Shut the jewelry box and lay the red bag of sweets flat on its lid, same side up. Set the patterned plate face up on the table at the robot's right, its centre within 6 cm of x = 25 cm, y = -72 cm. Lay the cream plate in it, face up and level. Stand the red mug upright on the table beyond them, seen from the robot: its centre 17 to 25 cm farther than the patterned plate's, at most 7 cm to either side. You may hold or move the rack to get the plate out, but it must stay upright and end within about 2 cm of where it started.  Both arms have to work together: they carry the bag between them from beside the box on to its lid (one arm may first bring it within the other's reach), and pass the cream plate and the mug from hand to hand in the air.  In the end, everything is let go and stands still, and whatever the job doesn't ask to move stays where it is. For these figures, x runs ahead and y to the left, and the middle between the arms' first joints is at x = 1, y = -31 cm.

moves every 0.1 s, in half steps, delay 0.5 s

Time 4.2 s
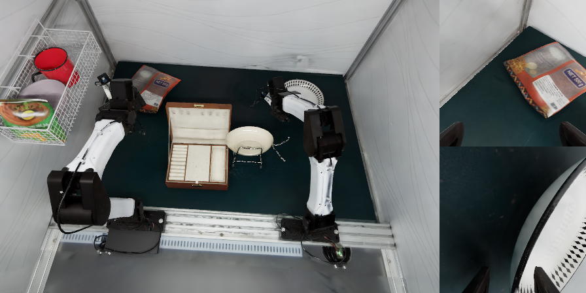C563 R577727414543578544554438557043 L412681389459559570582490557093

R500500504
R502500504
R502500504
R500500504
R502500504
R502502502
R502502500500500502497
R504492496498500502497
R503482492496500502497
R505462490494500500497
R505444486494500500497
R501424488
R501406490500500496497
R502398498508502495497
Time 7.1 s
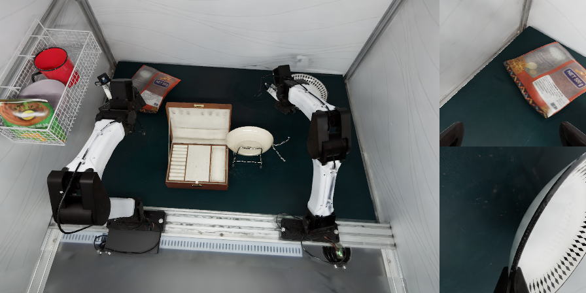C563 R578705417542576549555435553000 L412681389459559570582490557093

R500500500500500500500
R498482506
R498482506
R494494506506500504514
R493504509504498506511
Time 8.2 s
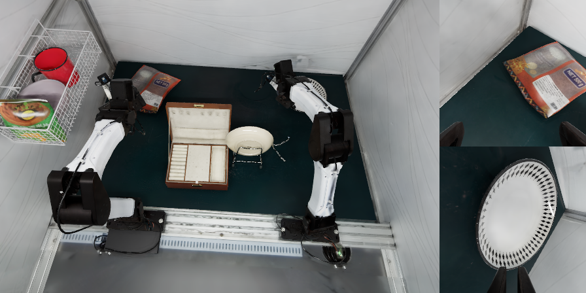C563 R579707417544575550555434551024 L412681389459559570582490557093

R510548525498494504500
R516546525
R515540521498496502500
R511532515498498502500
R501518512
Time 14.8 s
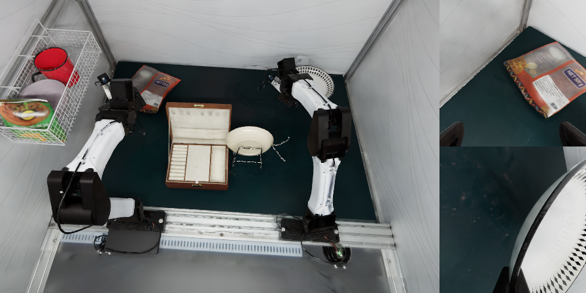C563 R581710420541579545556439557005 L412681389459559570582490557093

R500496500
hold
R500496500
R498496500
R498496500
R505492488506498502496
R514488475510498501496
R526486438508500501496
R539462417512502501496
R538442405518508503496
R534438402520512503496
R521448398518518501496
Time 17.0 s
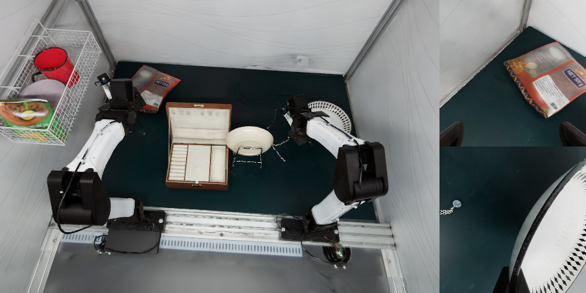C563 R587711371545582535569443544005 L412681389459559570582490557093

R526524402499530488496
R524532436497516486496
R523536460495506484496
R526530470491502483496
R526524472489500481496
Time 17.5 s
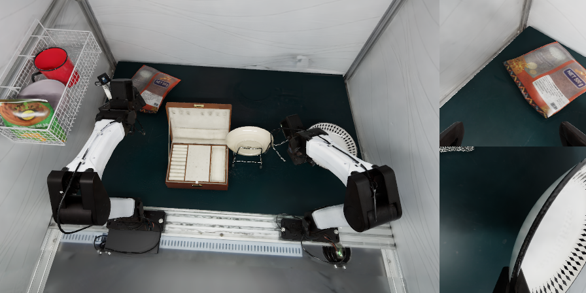C563 R585713349549583527580445525005 L412681389459559570582490557093

R526516472487500479496
R526512470487500479496
R526504470487500479496
R528502472487498479496
R528502470487498479496
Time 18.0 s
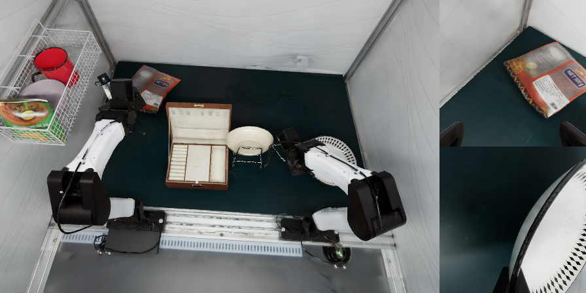C563 R585720344549583526582446519005 L412681389459559570582490557093

R530502470487498479496
R526502472487498481496
R520500477487500485496
R513498485491500491496
R507496491496500494496
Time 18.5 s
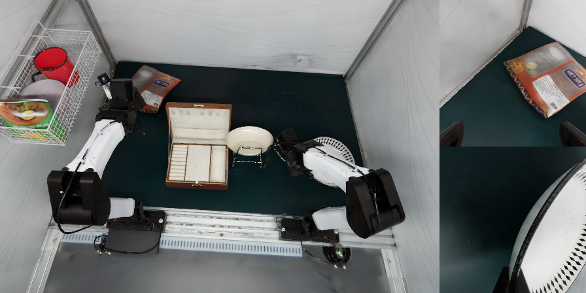C563 R585720344550583526581445519005 L412681389459559570582490557093

R504496498
hold
hold
hold
hold
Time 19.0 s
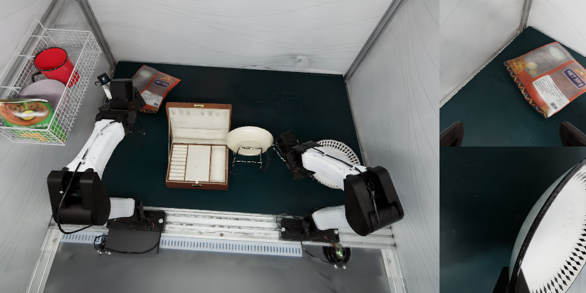C563 R588721340556580521577440522005 L412681389459559570582490557093

R496504506502500502496
R495508510504500504496
R495516510504500504496
R495524508
R498530504
R498532502
R500528500
R500524500500500502496
R500516500
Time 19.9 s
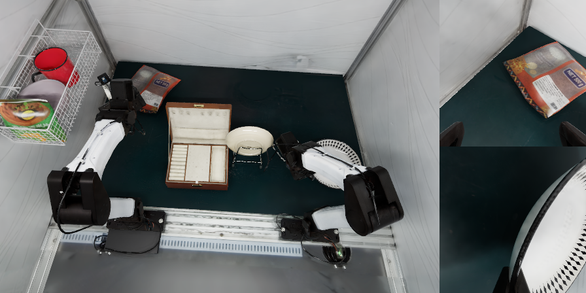C563 R589722341556580522577440522005 L412681389459559570582490557093

R500512500498500500496
R500508500 L502504500498504500500
R500508498 L506506498494506502500
R500506500498500500522 L534502498488528505500
R500506500498500500522 L562496498482548507500
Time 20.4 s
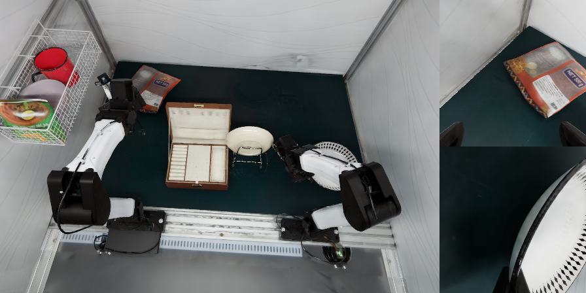C563 R589725340556580522576440523005 L412681389459559570582490557093

R499508492496502502516 L598480499479570511500
R491516485493504511500 L622458502481584511500
R486504473491506509500 L631442503487590511500
R481492461488510507500 L630444499491592511500
R471474460486508507500 L628458492489592511492
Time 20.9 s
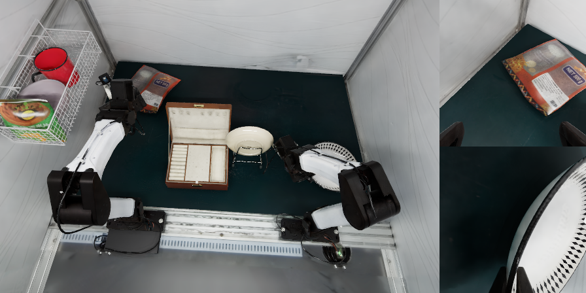C563 R590724341560577523573436522025 L414683389464562570586493550093

R459458463489506509500 L630468489489592511492
R455446457493488511500 L627478488487594511492
R454440443497472510500 L627486486487594513495
R450450435501450512500 L623494480487594513494
R445464433503436512500 L623496474489594511500
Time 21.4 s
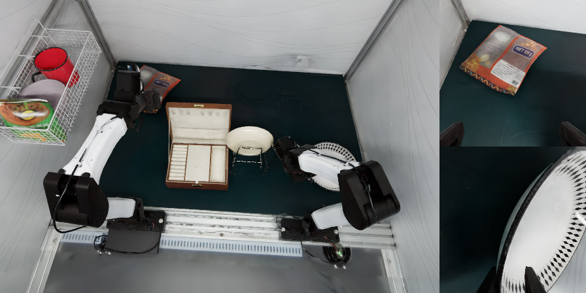C563 R589722338562575520572434524025 L437674390497566575600501502090

R428494447503426514500 L618498470489594511494
R410510466501420516500 L614500466489594511495
R383522490501414518500 L610502461489594511494
R360526509503408522500 L605506455487594509500
R345526524508404526496 L599510447487592509500
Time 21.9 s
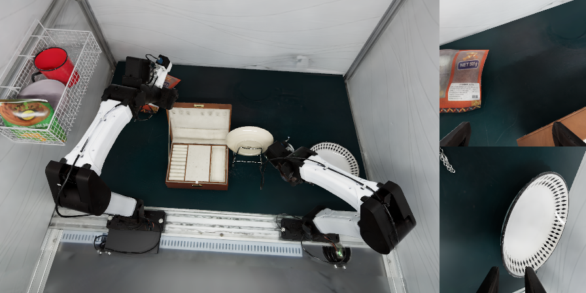C563 R578709334551574543566434536025 L459669390531572563586507450078

R334522533510398527500 L594514442485592511500
R332514537512394531500 L590514442485590511500
R330504541514392535500 L589510446485586509500
R351498548518398535500 L574508461488566505500
R365492549520400535500 L558506472490548503500
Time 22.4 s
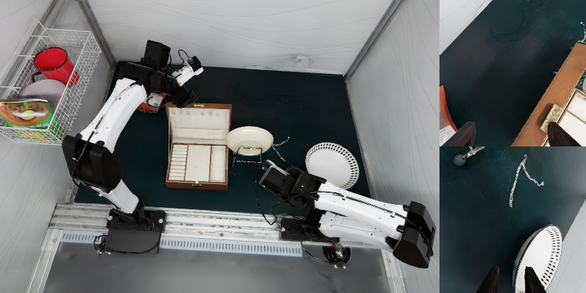C563 R561710332517571568541432561024 L479668389552578536547509412071

R410512538508428528500 L535504480492528499500
R447530524495452518500 L519498489494514496500
R454516507495466518500 L509502485492506495500
R452496497497472522500 L509502485492506495500
R449486491500474524500 L509504485492504495500
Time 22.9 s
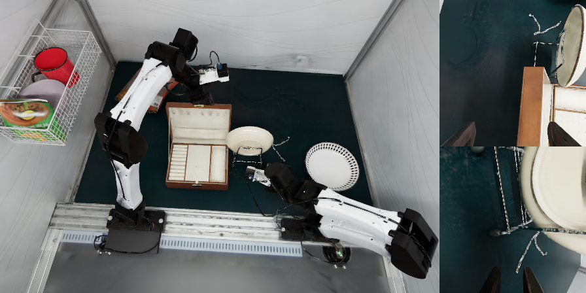C563 R544717343476567570512430570022 L497669387556582509502510400071

R455488489499478522500 L509504485492504495500
R459490487497480520500 L509504485492504495500
R461492487497482518500 L509504485492504495500
R465494488497482516500 L507504487492504497500
R471494488497486514500 L505502490494504496500
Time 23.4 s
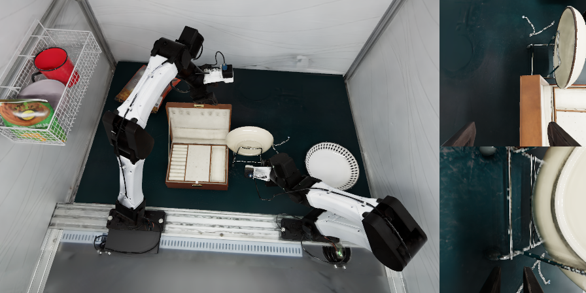C563 R543722347471569567505432573022 L498669387556582508500510401071

R477498487495488510500 L503502492
R483498491497492508500 L502504496
R490498495496494504500 L500504500
R494498496 L500504500
L498504502
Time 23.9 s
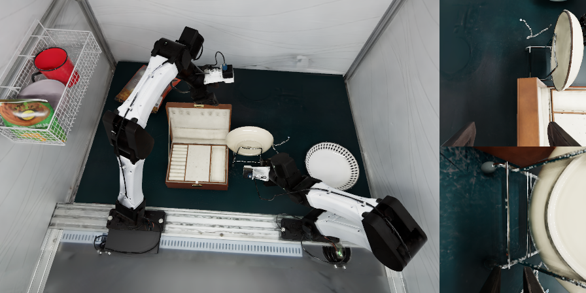C563 R540721346464566566506431573022 L499669385558581506499508400071

hold
hold
hold
hold
hold
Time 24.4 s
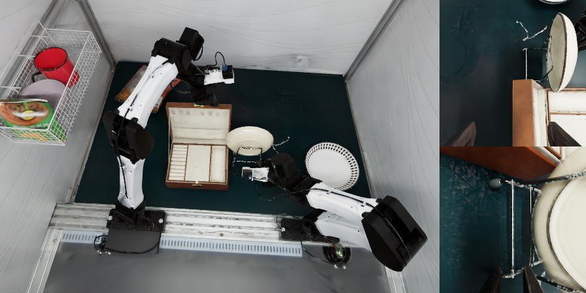C563 R538721345459566563505433574022 L499669385559581504498506400071

hold
R500496504
R500496504
R500496504
R500496504
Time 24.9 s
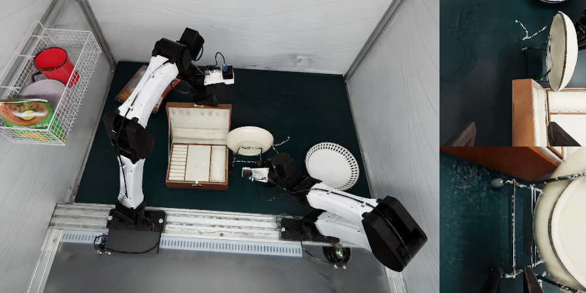C563 R538721345459567562504433575022 L499669385558581503498506400071

R500496504
hold
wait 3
R485496517506498506500
R470492532513496511500
R465504540513496509500
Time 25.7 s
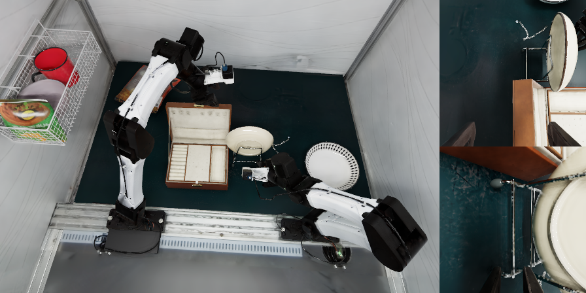C563 R538721345459567562505433574022 L499669385559581504498506400071

R465512540511496507500
R468512538508496505500
R472514534506496504500
R478514524502496502500
R485514517
R491508511502498500500
R497506508
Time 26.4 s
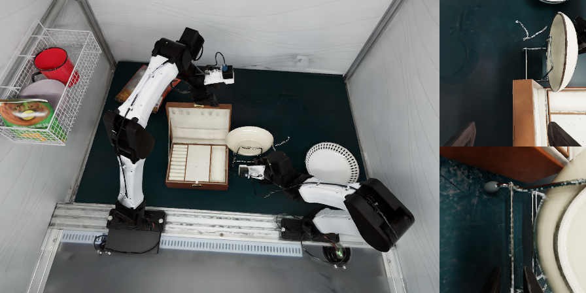C563 R534725350459566563505433574022 L499669385559581504498506400071

R498502506
R498502506
R498502506
R498502506
R498502506502500500478
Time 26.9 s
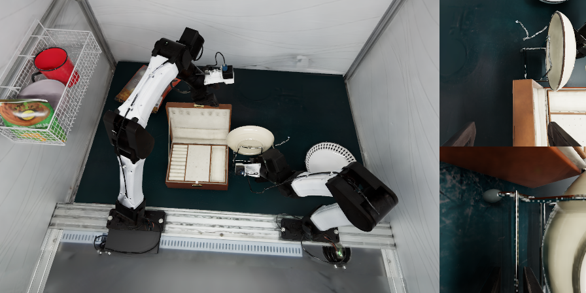C563 R532728352458567562504434575022 L499669385559581504498506400071

R498500506502500500478
R498502502500498498494
R500504498
R500504498
R500504498
R500504498
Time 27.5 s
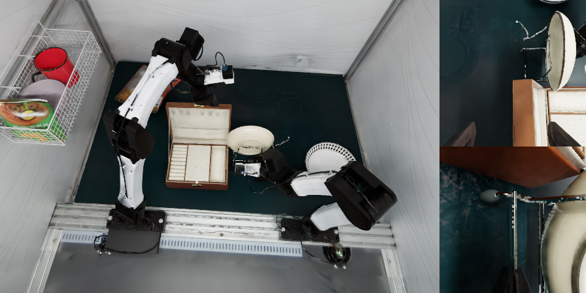C563 R532728353458566563504433574003 L499669385559581504498506400071

R500506498
R502500496
R502492496500500500498
R502480496502500502498
R502466496506500506498
R500458498509500507498
R496450502513500509498
R492454507515500511498
R491456511515500511498
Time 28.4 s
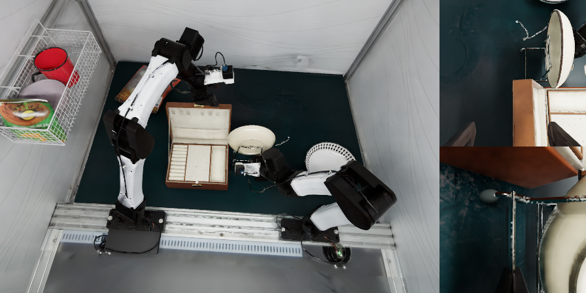C563 R532728353458566563504433574003 L499669385559581504498506400071

R489460513515500511498
R489460513515500511498
R487458513515500513498
R487458515517500513498
R489462513515500511498
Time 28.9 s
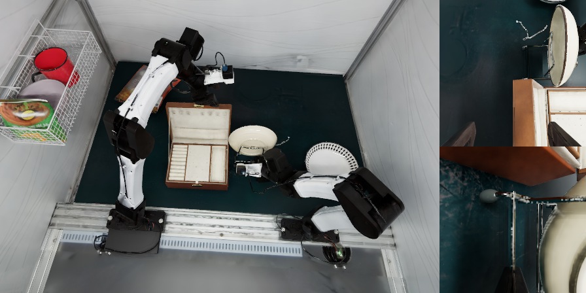C563 R533727351459567562503434575003 L499669385558581504498506400071

R489470513513500509498
R493478511509500507498
R496488506504500504498
R498494502
hold
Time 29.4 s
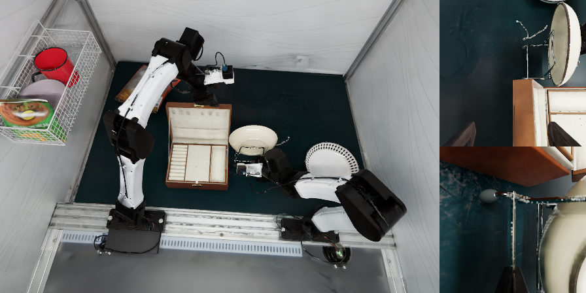C563 R533724351458565563504432573003 L499669385558581504498506400071

hold
hold
R497502492500490500498
R495504484498478498498
R504506474498466498498 L504498506502500500500
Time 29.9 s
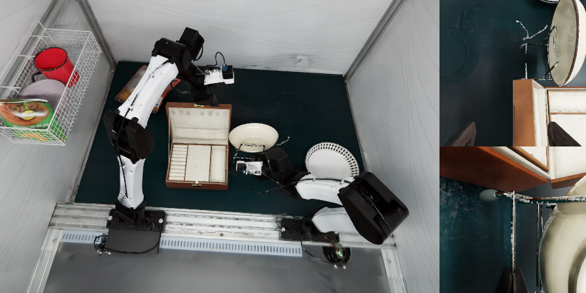C563 R532722353456561566506429570003 L499669385558581504498506400071

R514510467498456498498 L507496510506500498500
R525514458496450496498 L509508515510500495500
R529520448494444494498 L511524517512500495500
R528520442494442496498 L507550512510498499500
R526520436492442499498 L500552506514496499500
R518520435490446501498 L493528478527492508500
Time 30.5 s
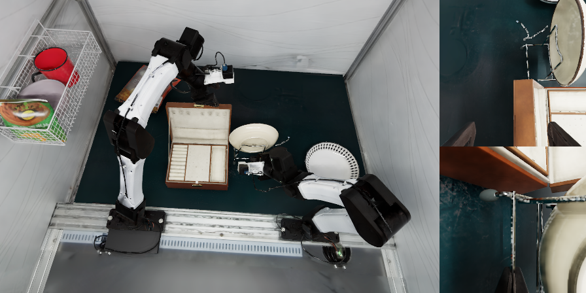C563 R534720352450560563501428569003 L499669385559581505498508400071

R510518435490448501498 L487504457535488518500
R500510444490456503498 L486472433546482523500
R495500456492462505498 L483456421552478525500
R492496472492472507498 L479462419552474525500
R491496481492478507498 L476476417552470525500
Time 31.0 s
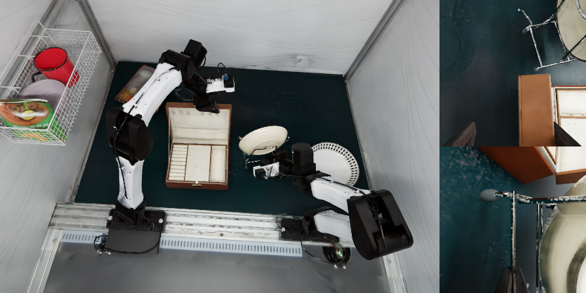C563 R545721350440560553485427566003 L499685386555583505498507400071

R487506481488484505498 L477498423550466525500
R484516477482488505498 L475512425550464523500
R484516473480490507498 L475526429549462519500
R486512475480490507498 L476534435549460517500
R486508477484490507498 L480542443549462513500
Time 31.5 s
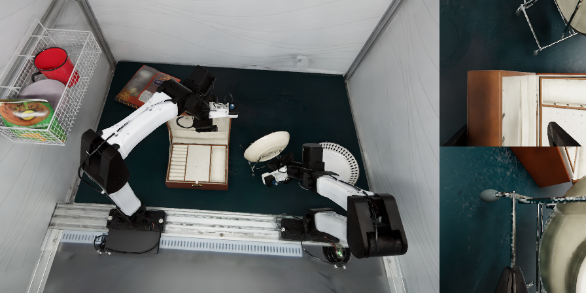C563 R548722347435561546474426562003 L498682365539587530499533406071

R484508477485490509498 L485544449551462509500
R484508477483490509498 L483550461544466505500
R484508477483490509498 L486552471540470505500
R487504479486492507498 L485552483536472506500
R489502481490494507498 L485550485532476506500
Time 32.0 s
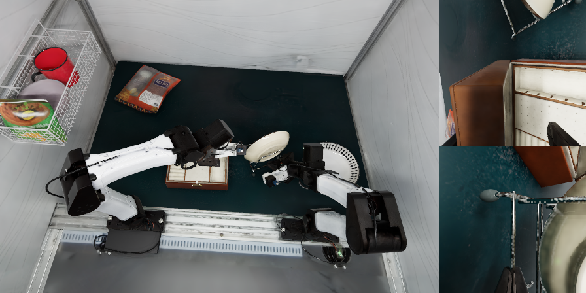C563 R548723347435562545473427562003 L497692342518580557497558419071

R493502484492496505498 L483534481524482504500
R495502488494496502498 L480518475516488503500
R497502492 L476500476512490503500
L472494478510492505500
L471476482511496509500
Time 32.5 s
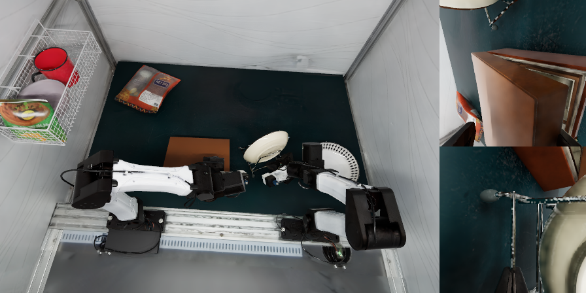C563 R547723346433562540473429565003 L497705332506571570496570429071

L473458486509498509500
L489438489500504506500
L499428488492508503500
L522424495467518482500
L540426497442528466500
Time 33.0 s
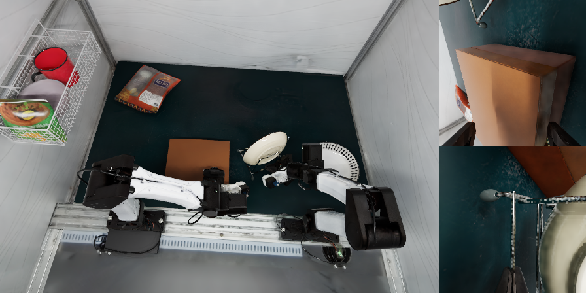C563 R547724344431562537473430566003 L496708325502569572495572431071

L539434509427528455494
L543442511420528447494
L540452505418530447491
L538452499418530447493
L538444499420528443491
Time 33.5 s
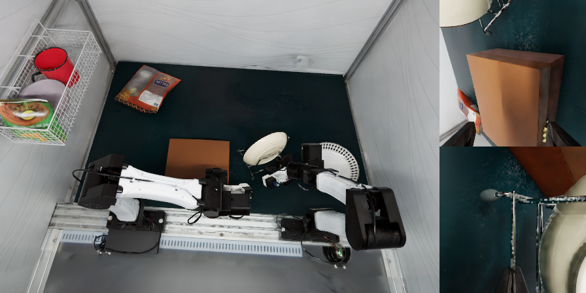C563 R547724344431562537473430566003 L499698323510578562495563422071

L538436501420526441494
L538442505420524443491
L537450508418524443494
L539450507418522443491
L541444511418520441494
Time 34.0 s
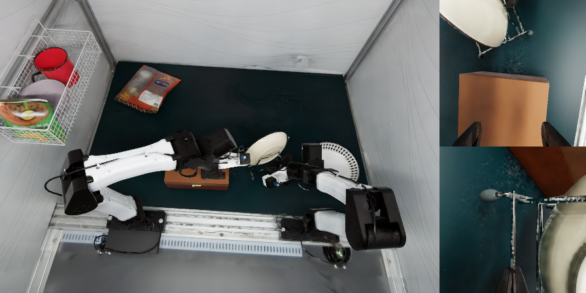C563 R547724344431562537473430566003 L503688333539590519505518402056

L547444519422516441495
L548448527424514443500
L540468529443510458500
L532484530460506473500
L515484511477504482500
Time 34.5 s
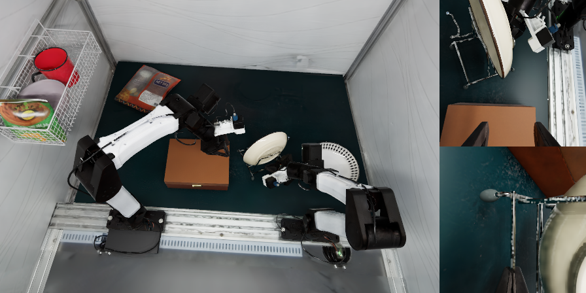C563 R547724344431562537473430566003 L509682343565572477500469405042

L506478498487502487500
L497476490491502489500
L497478492493502490500
L495480492493500492500
L496480494495500492500
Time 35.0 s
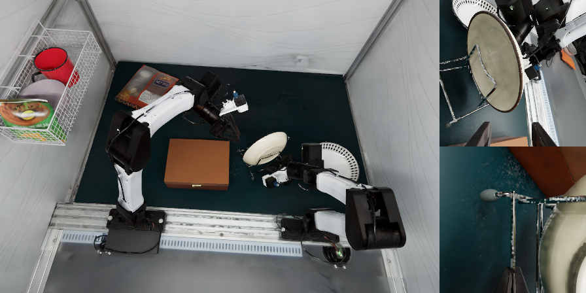C563 R547724344431562537473430566003 L518682352576548456489442419041

L496484494496500494500
L498486494
L498490494
L498492496
L498494498
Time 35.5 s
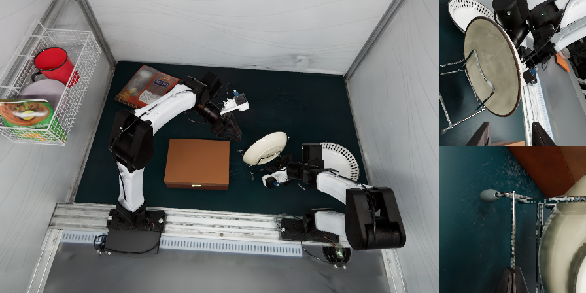C563 R547724344431562537473430566003 L518681352577544454487440421041

L498496498
L498496498
L498496500
hold
hold
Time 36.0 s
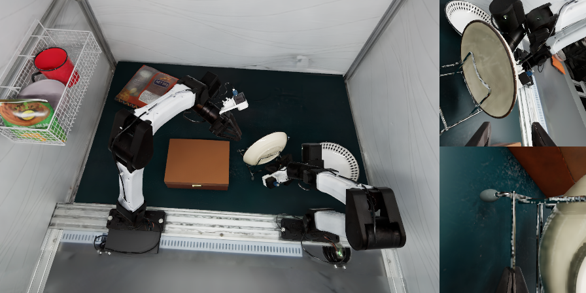C563 R547724344431562537473430566003 L518679351578542453486439422041

hold
hold
L510504503502498502500
L518508507506494504500
L530508504508494505500
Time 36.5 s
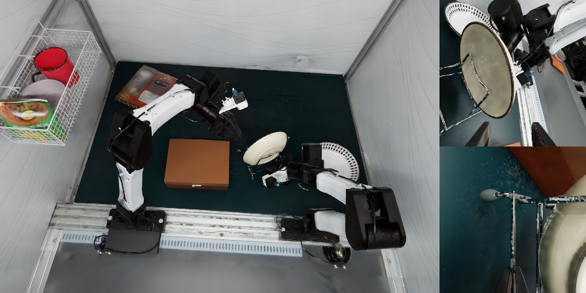C563 R547724344431562537473430566003 L518679351578542454486439422041

L536510500509492507500
L544514491509494509500
L545518489509494507500
L546522491506494506500
L546526491506494504500
L547528491504494504500
L547528489504494504500
L547528489504496504500
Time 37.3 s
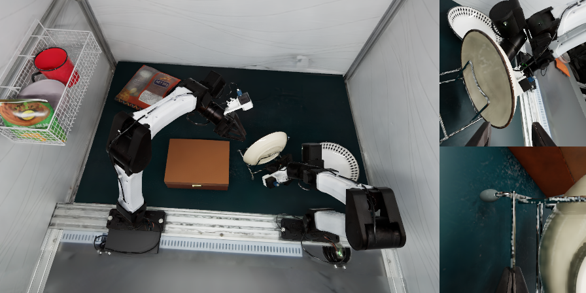C563 R547724344432563537473430566003 L523679350578544456488442419041

L545530487504496504500
L537530489502496504500
L529534490500496506500
L520528497500496506500
L512524499502496506500
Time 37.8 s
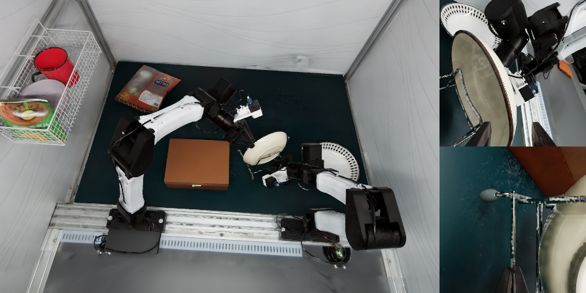C563 R547724344432563537473430566003 L531683345578545456488442419041

L510524503502496506500
L508524503502496506500
L510520503502496506460
L510520503502496506460
L510520503502498506483
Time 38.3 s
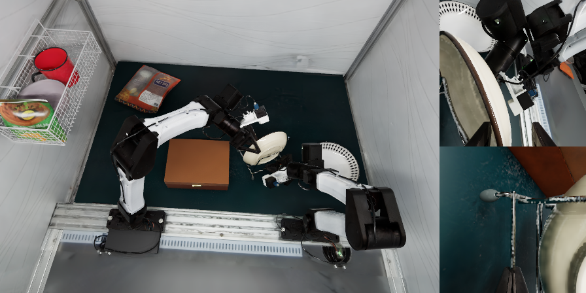C563 R547724344432563537473430566003 L534684342578545456488442420041

L510518501502498504492
L510518501502498504492
L510518501502498504492
L508516501
L508516501
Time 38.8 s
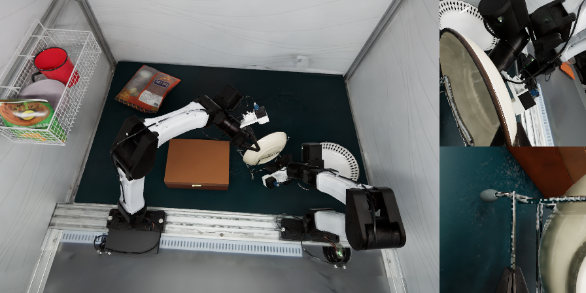C563 R546723344431562538472429565003 L534685342578545456489442420009

L504514500500500502492
L502512498
L496500500490504499492
R498496500 L490488503482504495492
R498496500 L485472511473506492492
R496494502 L479456519465506488492
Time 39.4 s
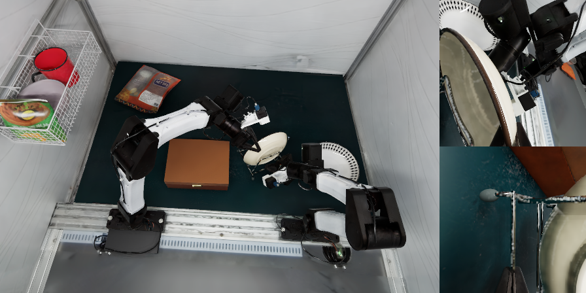C563 R547724344432563538472430566003 L535685342578546457490442419009

R496494502 L474442526461506485492
R498496502 L466432534459504481493
L461428543461500481493
R502506494 L461424545460500479493
R503512490 L469432542471500480493
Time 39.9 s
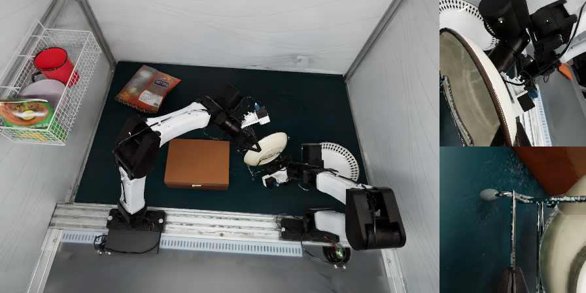C563 R547724344432563537473431567003 L535685343577542453488437423008

R507516489496502494498 L473436544481498479493
R507516487494502494498 L476440532489498479493
R507516487494502494498 L478442524495498480494
R505516488494502494498 L479442519495498480493
R505516490494502496498 L479442519497500480494
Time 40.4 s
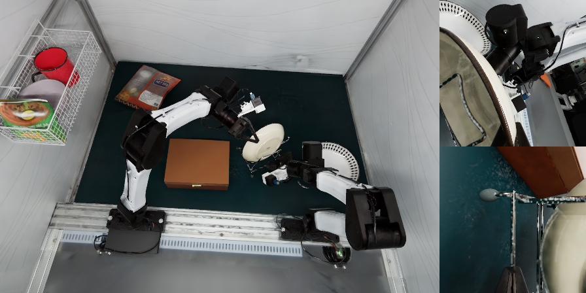C563 R546721346430560539474428564003 L532681350579530447486424437008

R503514490494502498498 L479442519497500480494
R501512490 L481442517497500478493
R501512492 L485444515497500478494
R503514490494502498498 L487446513499500480494
R503514488492502499498 L491452509501500480494
